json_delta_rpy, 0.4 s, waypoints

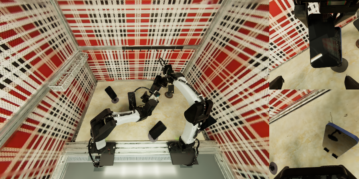R 491 -165 239, 55 22 -80, -25 -88 -41, 71. L 355 -83 223, 94 -26 -21, -32 -84 -43, 93. Camera -53 54 799, 63 0 -77, 0 -100 0

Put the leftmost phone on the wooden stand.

{"right": {"position": {"x": 31.1, "y": -127.2, "z": 2.7}, "rotation": {"roll": -18.3, "pitch": -5.5, "yaw": 16.2}, "grip": 0.32}, "left": {"position": {"x": -5.8, "y": 9.3, "z": -21.7}, "rotation": {"roll": 2.3, "pitch": 2.2, "yaw": 1.1}, "grip": 1.00}}
